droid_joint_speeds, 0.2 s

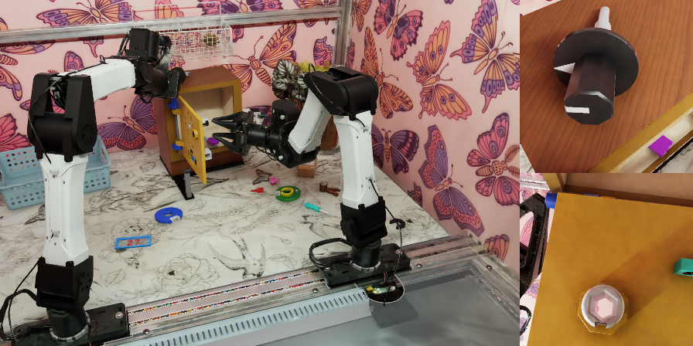R joints 16 106 40 71 -42 88, 396 -75 204, 53 85 8, 12 2 -99, 42. L joints -30 110 102 -22 -1 1, 495 22 286, 76 -43 -49, -50 -87 -1, 3. Camera -685 148 715, 82 -26 -51, -30 -95 0

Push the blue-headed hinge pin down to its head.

[-0.04, -0.24, -0.12, -0.34, 0.05, -0.13, 0.74, 0.00, -0.04, 0.01, -0.05, 0.00, 0.00, 0.98]
